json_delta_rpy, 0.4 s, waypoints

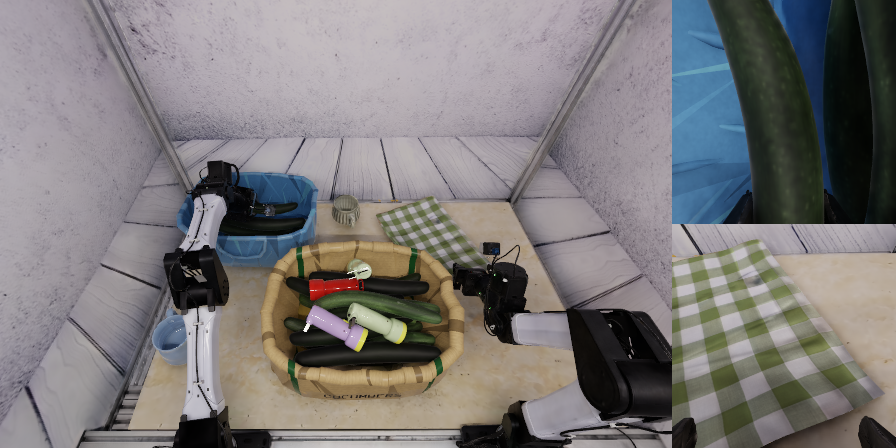R 395 -328 80, 89 -6 -44, -7 -100 -1, 88. L 640 314 92, 58 -27 -77, -73 24 -64, 34. Camera -70 61 803, 66 -1 -75, -3 -100 -1

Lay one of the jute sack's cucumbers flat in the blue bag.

{"left": {"position": {"x": -0.1, "y": -15.0, "z": -5.3}, "rotation": {"roll": -3.5, "pitch": -0.1, "yaw": -3.0}, "grip": 0.31}}
